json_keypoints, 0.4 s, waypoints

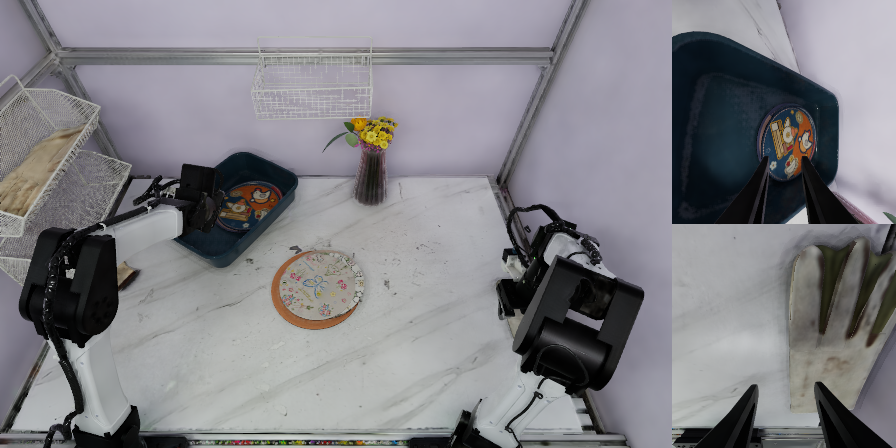R 263 -452 61, -1 1 -100, 4 -100 -1, 55. L 524 245 121, 72 17 -67, 67 -38 64, 31. Camera -129 -74 824, 64 1 -76, 0 -100 0
{"right": {"points": [264.8, -453.2, 181.1, 261.5, -415.0, 61.4, 264.7, -489.8, 60.9]}, "left": {"points": [437.4, 224.3, 201.3, 541.6, 235.2, 137.4, 507.1, 254.4, 104.9]}}

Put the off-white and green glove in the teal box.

{"right": {"points": [272.2, -454.6, 143.6, 268.7, -416.6, 23.7, 273.9, -492.3, 23.6]}, "left": {"points": [382.9, 254.8, 226.8, 485.4, 266.1, 159.1, 444.0, 283.8, 123.6]}}
